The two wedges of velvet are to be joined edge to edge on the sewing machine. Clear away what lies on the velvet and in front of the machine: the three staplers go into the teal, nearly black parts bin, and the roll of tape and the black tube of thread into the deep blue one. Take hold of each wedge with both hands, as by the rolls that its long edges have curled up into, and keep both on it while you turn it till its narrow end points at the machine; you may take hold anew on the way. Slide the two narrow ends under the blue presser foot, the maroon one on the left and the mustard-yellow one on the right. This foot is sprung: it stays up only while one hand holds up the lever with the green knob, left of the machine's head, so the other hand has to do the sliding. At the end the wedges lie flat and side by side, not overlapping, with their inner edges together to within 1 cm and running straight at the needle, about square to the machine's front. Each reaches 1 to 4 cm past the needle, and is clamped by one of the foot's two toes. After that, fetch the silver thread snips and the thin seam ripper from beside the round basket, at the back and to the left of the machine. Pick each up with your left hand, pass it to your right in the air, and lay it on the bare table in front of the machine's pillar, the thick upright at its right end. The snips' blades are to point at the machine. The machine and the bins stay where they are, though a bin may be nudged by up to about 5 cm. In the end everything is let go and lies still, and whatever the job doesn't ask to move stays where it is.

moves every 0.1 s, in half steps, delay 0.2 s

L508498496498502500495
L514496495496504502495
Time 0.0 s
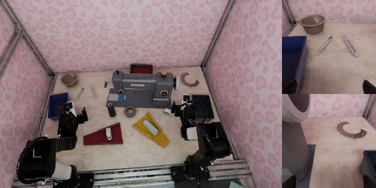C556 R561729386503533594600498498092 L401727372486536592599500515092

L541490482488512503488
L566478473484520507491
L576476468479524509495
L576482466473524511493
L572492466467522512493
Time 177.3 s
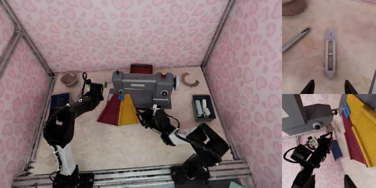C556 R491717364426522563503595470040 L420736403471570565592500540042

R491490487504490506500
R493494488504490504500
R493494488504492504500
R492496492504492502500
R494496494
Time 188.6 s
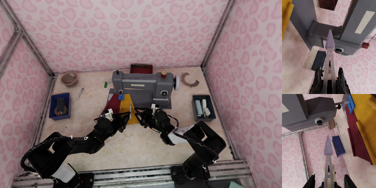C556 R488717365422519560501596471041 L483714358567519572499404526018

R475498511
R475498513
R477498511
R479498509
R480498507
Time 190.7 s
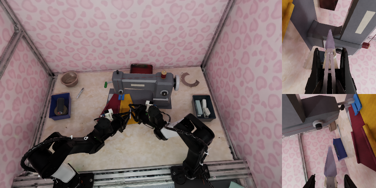C556 R481718370422518560501596473041 L483714358567520572500404526018

R500502498500500500481
R500500498500500500488
R500500498500500500488
R500498498500500500488
R502500498
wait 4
L500502500498500500519
L500502500498500500519
L500502500498500500517
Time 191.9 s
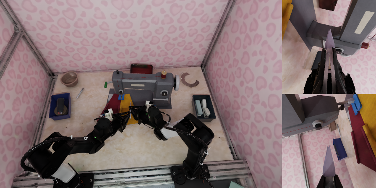C556 R481718370422518560500596472012 L483714358566519572500403526019

hold
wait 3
L496496498502502500500
L492496494502504504500
R502496500502500498490 L479494487501508512500
R504496498502500494490 L469494480503512520500
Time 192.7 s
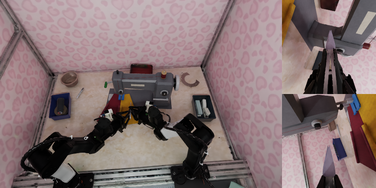C556 R481718369422518560501596472012 L483715358567520572500404527036

R512496493503498484490 L445500485502518532500
R519500487503498476490 L427516488502522544500
R527508483504498464490 L416532495497526550500
R533522482502498456490 L420536500495530552500
R541536482499498452490 L426534504495532550500
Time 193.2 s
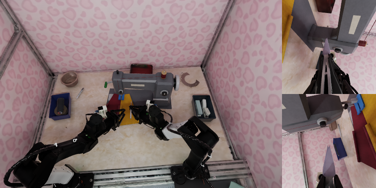C556 R482714368423519560505597476012 L471709358567527569515404523036

R545546482499498448490 L428532504495534548500
R549552483497496448490 L428532502496534544500
R553554483497498446490 L426528502496536542500
R559554485499498448490 L428530504496536542500
R559552485499498448490 L428536506494534542500
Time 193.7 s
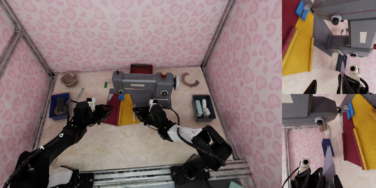C556 R489715364428535559529594480012 L454710365565544562543411519036

R563550487501498448490 L431540508494534540500
R563552485499498448490 L431540510494534540500
R565550485499496448490 L433540518494532538500
R565548487499496448490 L435538523494532538500
R565546489501496448490 L438538527494530538500
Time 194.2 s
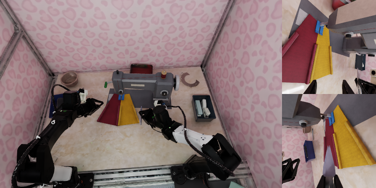C556 R499720361438551560553583483012 L438712373560560553565425511036

R565542491501496450490 L438538531494530536500
R564538495503496450490 L436542535494528538500
R566536500503498450490 L432544538494526540500
R562534499503498452490 L434544535492524538500
R562532503503498452490 L434542535492524538500
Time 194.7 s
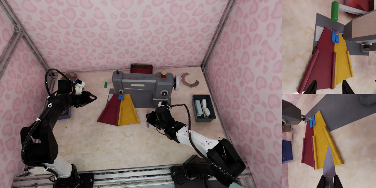C556 R509726360452564560573567487012 L427715384553572545581441499036

R562530507503498452490 L430542536492522538500
R562528509502498454490 L432544534492522536500
R561528511502496454490 L430546534492522536500
R561528513502496454490 L428548534490522538500
R559530513500496454490 L430546534490520536500
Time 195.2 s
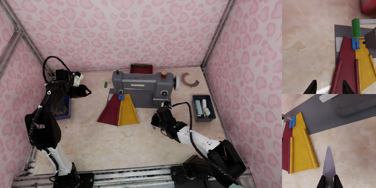C556 R519731360468572561588547490012 L415718396541582541591461487036

R557536511500498454490 L430552534490520536500
R555542511499498452490 L428556532488520535500
R553540511500498456490 L430558530488518533500
R549548513498498458490 L432564526488518531500
R543550514500500462490 L439564519486516529500
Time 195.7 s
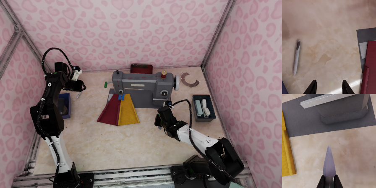C556 R527736363484576563596526494012 L403722408526588539595483476036

R537552514500500466490 L445562515487514525500
R531546512500500470490 L453558512489512521500
R527534513501500476490 L460554504489510517500
R521524511501502482490 L468544496489506511500
R520524509501502486490 L474540495490504507500
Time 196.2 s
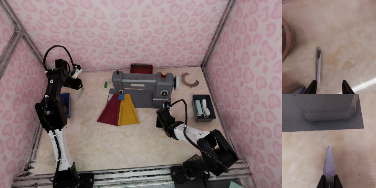C556 R532743365496577564600509496012 L395728415515592537595497468036

R518528507499502488490 L478538493490502505500
R516532505497502488490 L478538493490502503500
R516534505497502488490 L478540491488502503500
R516530505497502488490 L480540491488502503500
R516528503497504490490 L483540489488500501500
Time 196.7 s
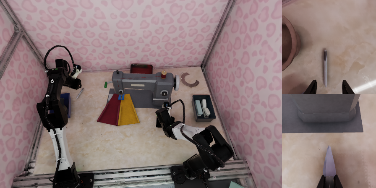C556 R533746367499576565600505497012 L393729417512592537594502466036

R514528503497504490490 L487538485488500499500
R514524501496504492490 L487536485490500499500
R514522499494502492490 L487534485490500499500
R514516497494502494490 L489534485490500499500
R514516497494502494490 L489534485490498497500
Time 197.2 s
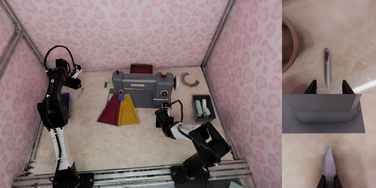C556 R533748368500575566600503497012 L392729417511592536594503465036

R514516495494502494524 L495530488490500497500
R514518495494502494524 L499522490492500498500
R512516495494502494520 L504510494
R510512495494502496500 L504496500
R506506496 L504490502
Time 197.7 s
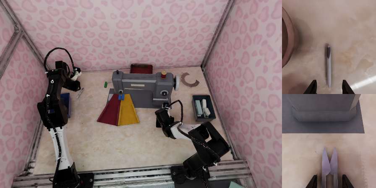C556 R534749368501576565600501496035 L391735415511594531594500465036

R504504496 L504492502
R502504496 L502492504
L502492504
L502492504
L502492504
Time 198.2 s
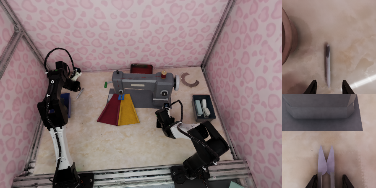C556 R535750367503577564600500496035 L391735415511594531594500465036

L502492504
L502492504
R498498502 L502492502
L502494502
L502496500
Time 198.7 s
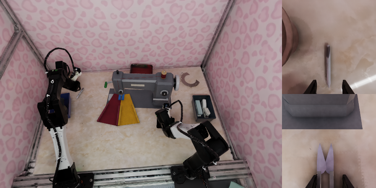C556 R535750367503577564600500496035 L391734415511594532594500465036

L502496500
L502496500
L502496500
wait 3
R498498502 L500504502
L500510506
L499528512
L501544518502498500500
L501560522
L499574520
L499580516494496500500
L501574510494496500500
L504562508494496500500
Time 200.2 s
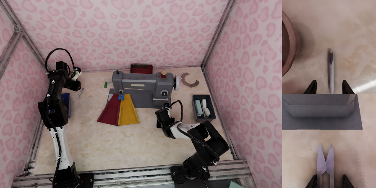C556 R535750367503577564600500496035 L390738418511593535594502465036

L504552508
L504550508
L504554508
L502552506
L502548506
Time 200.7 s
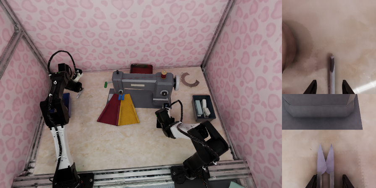C556 R535750367503577564600500496035 L390743420511593534594501466036

L502544508
L502536506
L502534506
L502532504
L502532502
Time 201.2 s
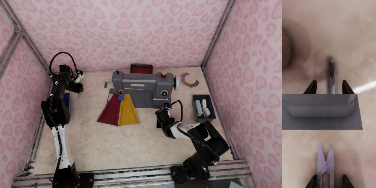C556 R535750367503577564600500496035 L390746420511593534594501466036

L502532502
L502532502
L500530500
L498522498
L496508500
hold
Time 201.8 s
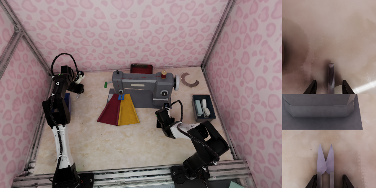C556 R535750367503577564600500496035 L391750420511594532594500467036

hold
hold
hold
L500498500500500500464
L500498500500500500464
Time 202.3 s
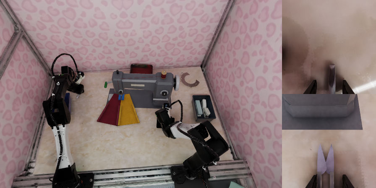C556 R535750367503577564600500496035 L391750420511594532594501467036

L500498500500500500485
L500498500500500500493
L500498500500500500493
L500498500500500500493
R500496500500500500508 L500494500
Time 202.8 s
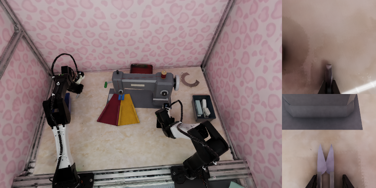C556 R535750367503577564600500496035 L391750421510594533594501467007

R500490500500500500508 L500492500
R498480498500500504500 L504478498
R498470494500500508500 L506468496
R499460486497502518500 L515452491496498494493
R495452482495502526500 L521442485495498490493
R489452475490502538500 L534436472491494479493
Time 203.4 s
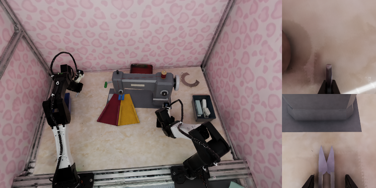C556 R534747367501576565600502495043 L391745422510593534595502467007

R484454469488500543500 L546436458490492471493
R474462465485500547500 L559442443486490461493
R464468462483500549500 L566430435486488457493
R456472462483498549500 L572414434492486454493
R454472463483500551500 L574406436498484454493
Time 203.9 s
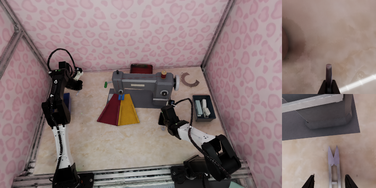C556 R532737365485576564596526492043 L396739416521594527596486474007

R452470467485500549500 L578414436500484454493
R452470467487500549500 L577424444502484454493
R452470467487500547500 L579436448504484454493
R450470467487500547500 L581442446502484454493
R450472467488500545500 L581442444504484456493
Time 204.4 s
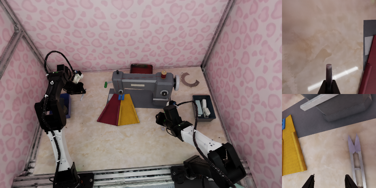C556 R524731361465572560585551487043 L408731402541588524591461487007

R448476465490498546500 L581438448506484456493
R446476465489498548500 L579436448506484456493
R446474467491498548500 L579436448506484454493
R445468471491498548500 L579440448506484454493
R443466473493498548500 L579442446504484454493
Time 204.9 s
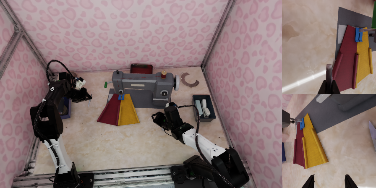C556 R517727357450565557569570481043 L421727389557578526581441501007

R443466475493498550500 L581444448504486454493
R443466475493498550500 L581444452504486454493
R445464477493498550500 L584446456505484452493
R443462479495498550500 L586450461505484452493
R445462479495498548500 L590452467505484452493
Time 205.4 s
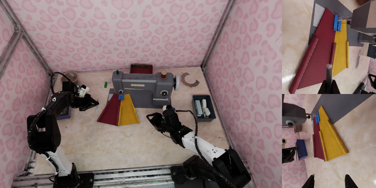C556 R507722354436552556547585475043 L436724377571564530564424513007

R445466479494498546500 L590452473507484452493
R451468481494500544500 L589450479506484454493
R453468481496500544500 L589448481509484452493
R461470484498500540500 L589446487509482452493
R469472486498500534500 L591446489509482450493
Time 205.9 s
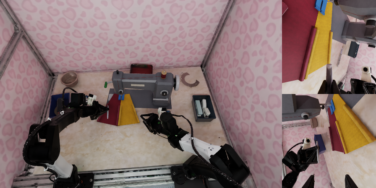C556 R498717352425537555524593471043 L453725368580548535542413524007

R476472491500500528500 L576446498510482456493
R482476491501500522500 L572446508512480459493
R489484489501500516500 L563454511510478460493
R493492488501498510500 L552466509508482466493
R495496488502498506500 L542468508506482470493
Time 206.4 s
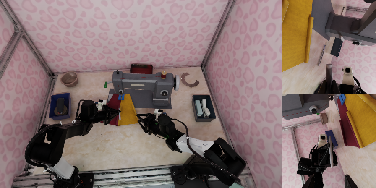C556 R493714351421526556509595469043 L470722365586530541519406529007

R497502490 L533464512507484472493
R499504488 L530466508509486476493
R499506488 L524474503507488478493
R499506488 L518476501507490482493
R499504490 L508478500507492486493
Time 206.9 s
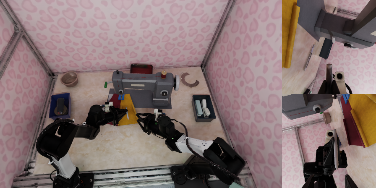C556 R492713351421524556506595469043 L479721366586520547504405532007

R498500494 L506478498509494488493
R500498496 L508480496509494488493
R500498496 L512484495507496488493
L514486495505496488493
L508484496507496490493
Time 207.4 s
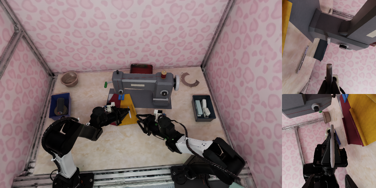C556 R492714350420524556507595469043 L482721367585515550498405532007

R498496498 L502480496508496492493
L498478498508498494493
L498478496508498496493
L498480496508498496493
L498480496508498496493
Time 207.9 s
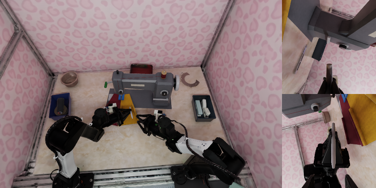C556 R492714350420524556507595469043 L483721367585513551495406533007

L498482494508500496493
L498486494506500498493
L498488496
L498490496
L500488498
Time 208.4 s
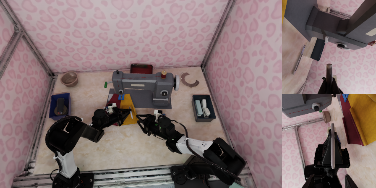C556 R492713350420523556507595470043 L483720367585511551494405531007

L500490498
L500496500
hold
hold
hold
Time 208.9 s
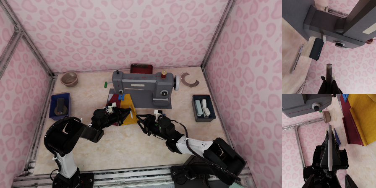C556 R492713350420523556507595470043 L483719366585510551493405529007

R496502504
R494504508
R483506515
R473508523
R464502530
R464494532504500504500
R470490530506502506500
R479490523504502506500
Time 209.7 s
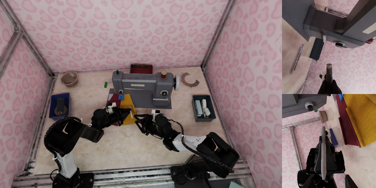C556 R488717352420526554509594468043 L483719366585510551494405529007

R481492519504502504500
R483492519
R481494521
R483498521
R485500521
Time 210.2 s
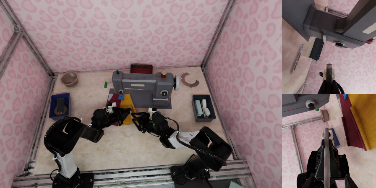C556 R484716355419524553508595469043 L483719366585510551494405529007

R487498519
R491498518
R493496514
R497496514
R497496512
